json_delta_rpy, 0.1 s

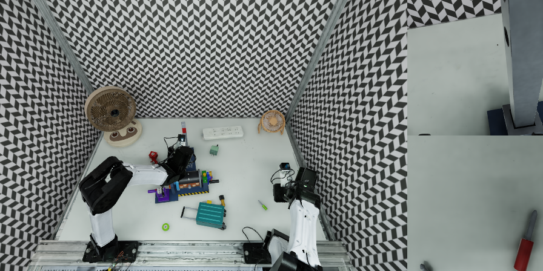R 218 -370 106, 52 0 -85, 1 -100 1, 29. L 424 73 118, 91 13 -39, 5 -98 -21, 58. Camera -114 -60 871, 64 1 -77, 1 -100 -1

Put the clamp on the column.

{"right": {"position": {"x": -4.6, "y": -3.6, "z": -6.4}, "rotation": {"roll": 0.0, "pitch": -0.3, "yaw": -1.5}, "grip": 0.33}, "left": {"position": {"x": -0.9, "y": 5.6, "z": 0.7}, "rotation": {"roll": 1.1, "pitch": 1.3, "yaw": -0.5}}}
